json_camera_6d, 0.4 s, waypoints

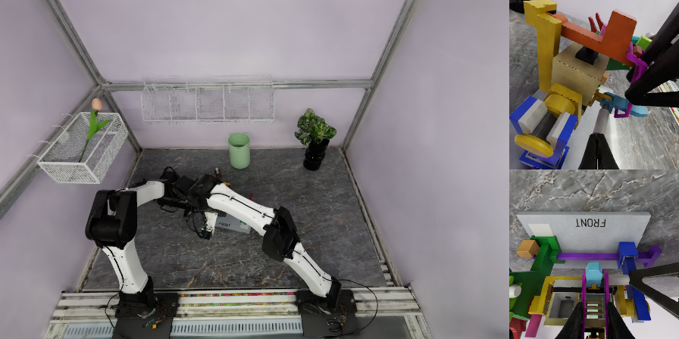R -135 146 831, 9 28 95, -97 -18 15, 25. L -185 154 880, 93 27 24, 6 53 -84, 0. Camera 878, 0 -63 -77
{"right": {"position": [-0.135, 0.146, 0.831], "rotation": [-0.214, 0.943, -0.257, -0.972, -0.180, 0.149], "gripper": 0.025}, "left": {"position": [-0.185, 0.154, 0.880], "rotation": [0.352, -0.803, -0.481, 0.060, 0.532, -0.845], "gripper": 0.000}}

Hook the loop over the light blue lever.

{"right": {"position": [-0.135, 0.144, 0.829], "rotation": [-0.214, 0.943, -0.255, -0.972, -0.181, 0.149], "gripper": 0.036}, "left": {"position": [-0.185, 0.154, 0.880], "rotation": [0.352, -0.804, -0.480, 0.060, 0.531, -0.845], "gripper": 0.000}}
